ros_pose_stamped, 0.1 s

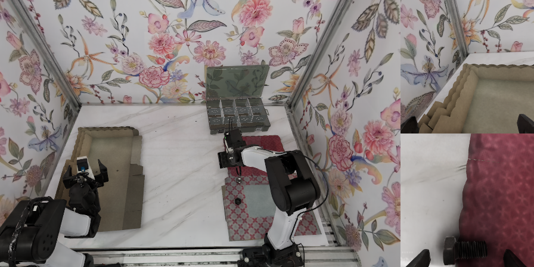R 395 -229 27, 45 1 -89, 7 -100 3, 71. L 356 341 139, 95 31 -8, 29 -94 -20, 95. Camera -108 -28 900, 60 -8 -79, -11 -99 2
right_pose: {position: {x: 0.3951, y: -0.2293, z: 0.0273}, orientation: {x: 0.972, y: 0.039, z: 0.230, w: 0.004}}
right_gripper: {position: 0.0714}
left_pose: {position: {x: 0.3559, y: 0.3407, z: 0.1395}, orientation: {x: -0.735, y: -0.042, z: -0.654, w: 0.175}}
left_gripper: {position: 0.0946}

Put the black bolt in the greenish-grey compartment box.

right_pose: {position: {x: 0.4020, y: -0.2265, z: 0.0182}, orientation: {x: 0.967, y: 0.058, z: 0.246, w: -0.010}}
right_gripper: {position: 0.0614}
